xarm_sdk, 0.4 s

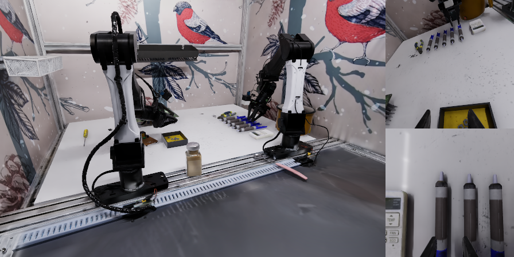R 268 -328 61, 2 50 -87, 100 1 3, 30. L 272 91 120, 13 -94 -32, -93 -1 -37, 40. Camera -511 336 390, 85 -37 -37, -40 -92 0
right.set_servo_cartesian([267.7, -328.4, 60.9, 178.0, -30.0, 91.4])
right.set_gripper_position(272)
left.set_servo_cartesian([272.0, 90.8, 120.0, -131.0, -60.7, -134.8])
left.set_gripper_position(366)

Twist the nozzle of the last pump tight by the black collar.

right.set_servo_cartesian([305.0, -325.6, 130.4, 179.6, -30.6, 90.5])
right.set_gripper_position(276)
left.set_servo_cartesian([271.9, 90.7, 120.0, -130.9, -60.8, -134.8])
left.set_gripper_position(367)
